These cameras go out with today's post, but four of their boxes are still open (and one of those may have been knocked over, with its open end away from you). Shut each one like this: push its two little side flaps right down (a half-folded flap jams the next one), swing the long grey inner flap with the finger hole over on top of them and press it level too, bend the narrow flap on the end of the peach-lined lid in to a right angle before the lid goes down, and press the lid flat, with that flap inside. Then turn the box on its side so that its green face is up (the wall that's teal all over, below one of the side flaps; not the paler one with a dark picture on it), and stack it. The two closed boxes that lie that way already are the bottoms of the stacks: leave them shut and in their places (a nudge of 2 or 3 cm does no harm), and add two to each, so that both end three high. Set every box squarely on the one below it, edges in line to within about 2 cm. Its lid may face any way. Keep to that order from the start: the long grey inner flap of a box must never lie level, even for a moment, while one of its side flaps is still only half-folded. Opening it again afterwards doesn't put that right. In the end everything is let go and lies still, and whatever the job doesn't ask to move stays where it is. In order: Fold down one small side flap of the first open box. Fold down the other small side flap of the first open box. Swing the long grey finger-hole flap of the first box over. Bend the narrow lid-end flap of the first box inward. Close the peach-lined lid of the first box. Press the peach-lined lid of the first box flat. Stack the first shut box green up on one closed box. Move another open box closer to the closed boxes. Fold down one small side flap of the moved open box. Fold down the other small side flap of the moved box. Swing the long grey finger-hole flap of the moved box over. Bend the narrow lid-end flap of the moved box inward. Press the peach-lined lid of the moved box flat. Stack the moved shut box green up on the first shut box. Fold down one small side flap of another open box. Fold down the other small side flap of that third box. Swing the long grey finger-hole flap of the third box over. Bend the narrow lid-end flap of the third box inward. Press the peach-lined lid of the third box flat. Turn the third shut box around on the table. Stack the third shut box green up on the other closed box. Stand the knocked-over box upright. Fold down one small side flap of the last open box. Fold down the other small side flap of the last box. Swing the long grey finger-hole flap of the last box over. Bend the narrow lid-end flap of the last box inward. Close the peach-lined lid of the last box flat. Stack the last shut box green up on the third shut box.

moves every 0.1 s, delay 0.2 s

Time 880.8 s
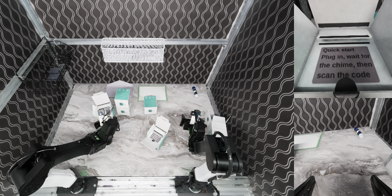C551 R571701373506527596600506492093 L443692363481541589596490525080

L530492489508498501500
L514499496508496499500
L500508500508494498500
L491514502507493500500
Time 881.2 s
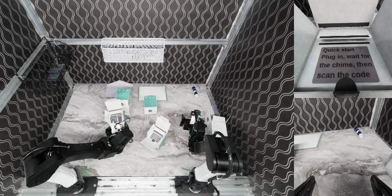C551 R571701373506527596600506492093 L459696356488540591598491517080

L487518501506494501500
L486519499503495503500
L487518499502496504500
L487517497500498505500
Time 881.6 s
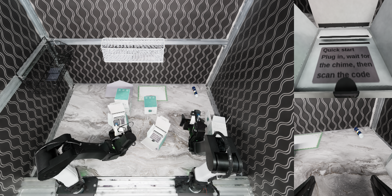C551 R571701373506527596600506492093 L461703355488540591598490517080

L486519495497499507500
L485517493496499508500
L486516493495500508500
L486511494497499507500
